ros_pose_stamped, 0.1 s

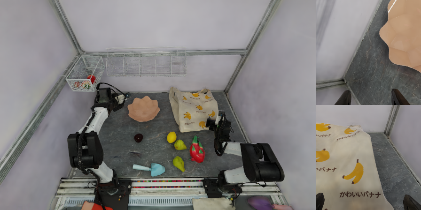R 376 -350 118, 91 -27 -31, -25 -96 11, 96. L 479 306 208, 77 -15 -62, -61 -45 -65, 48. Camera -121 49 882, 64 0 -77, -1 -100 -1
right_pose: {position: {x: 0.3760, y: -0.3502, z: 0.1177}, orientation: {x: 0.805, y: -0.070, z: 0.577, w: 0.117}}
right_gripper: {position: 0.0962}
left_pose: {position: {x: 0.4788, y: 0.3062, z: 0.2077}, orientation: {x: -0.751, y: 0.496, z: -0.402, w: 0.168}}
left_gripper: {position: 0.0479}

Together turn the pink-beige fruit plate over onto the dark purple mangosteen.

right_pose: {position: {x: 0.3760, y: -0.3502, z: 0.1179}, orientation: {x: 0.805, y: -0.071, z: 0.577, w: 0.117}}
left_pose: {position: {x: 0.4648, y: 0.2868, z: 0.1921}, orientation: {x: -0.658, y: 0.591, z: -0.418, w: 0.209}}
left_gripper: {position: 0.0455}
